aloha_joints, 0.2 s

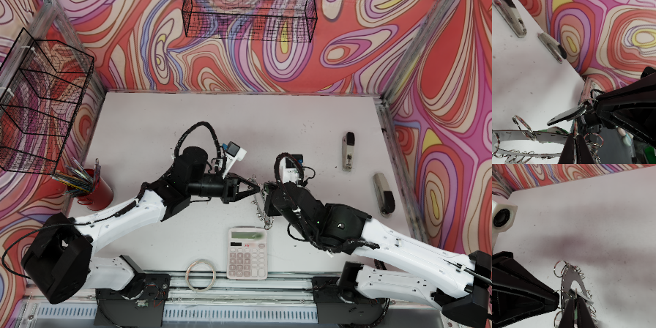R joints 64 59 53 -33 31 46, 211 -76 241, 75 36 -56, 20 -92 -33, 2. L joints -40 78 43 14 44 -35, 216 -31 216, 6 -96 -26, -62 -24 75, 2. Camera -123 -5 932, 50 0 -87, 1 -100 1
[-0.694, 1.360, 0.753, 0.237, 0.766, -0.605, 0.02, 1.118, 1.029, 0.929, -0.582, 0.539, 0.796, 0.02]

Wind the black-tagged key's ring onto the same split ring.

[-0.695, 1.356, 0.751, 0.264, 0.795, -0.604, 0.00, 1.091, 0.992, 0.867, -0.503, 0.471, 0.715, 0.00]
